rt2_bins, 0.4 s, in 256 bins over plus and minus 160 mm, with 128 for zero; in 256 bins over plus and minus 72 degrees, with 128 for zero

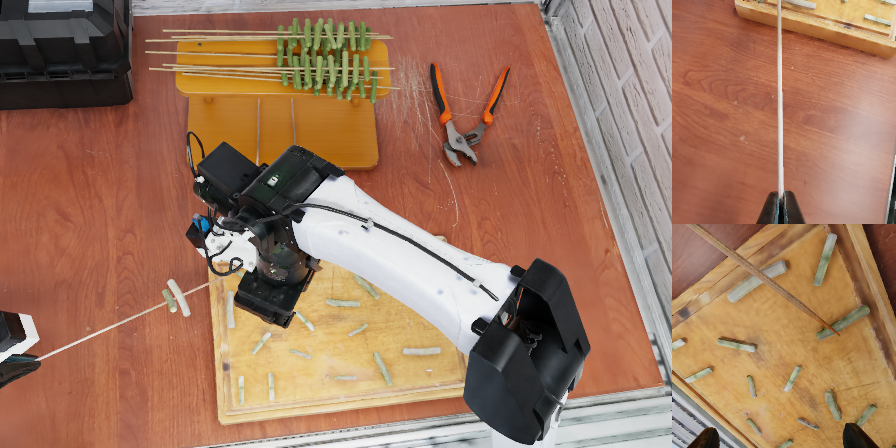R 236 -26 120, -7 0 -100, 90 -44 -6, 66. L 158 268 104, 30 -64 -71, -90 -43 0, 1. Camera -4 -5 872, 40 -11 -91, -5 -99 10

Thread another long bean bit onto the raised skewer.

0 127 94 99 125 129 74 64 128 128 128 128 128 128 255
